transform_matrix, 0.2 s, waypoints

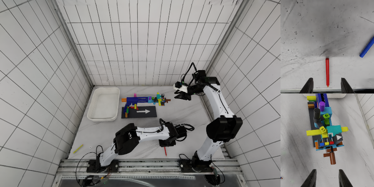R 384 -192 283, 23 67 -70, 97 -16 17, 31. L 129 -116 61, 5 -5 -100, 6 -100 6, 35. Camera -120 61 893, 65 0 -76, 0 -100 0
right matrix: 0.000 0.972 0.233 0.384 0.720 -0.162 0.675 -0.192 0.694 0.168 -0.700 0.283; gripper: 0.031
left matrix: 0.997 0.063 0.052 0.129 0.065 -0.996 -0.055 -0.116 0.048 0.058 -0.997 0.061; gripper: 0.035

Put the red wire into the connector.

right gripper: 0.032
left matrix: 0.997 0.071 0.009 0.122 0.071 -0.997 0.006 -0.114 0.010 -0.005 -1.000 0.053
